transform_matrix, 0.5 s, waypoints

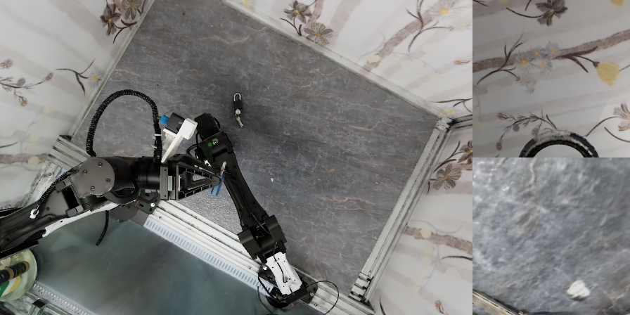R 263 94 26, -1 -3 -100, 58 81 -3, 1. L 206 55 432, 43 -90 4, -24 -7 97, 37. Camera 234 31 920, 5 2 -100, 48 -87 1
right matrix: -0.812 0.584 -0.010 0.263 0.584 0.812 -0.029 0.094 -0.009 -0.030 -1.000 0.026; gripper: 0.001
left matrix: 0.873 -0.237 0.426 0.206 0.422 -0.069 -0.904 0.055 0.244 0.969 0.039 0.432; gripper: 0.037

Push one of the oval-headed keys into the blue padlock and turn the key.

right matrix: -0.313 0.948 -0.062 0.262 0.944 0.303 -0.133 0.094 -0.107 -0.100 -0.989 0.023; gripper: 0.000
left matrix: 0.874 -0.236 0.426 0.206 0.422 -0.070 -0.904 0.054 0.243 0.969 0.038 0.432; gripper: 0.025
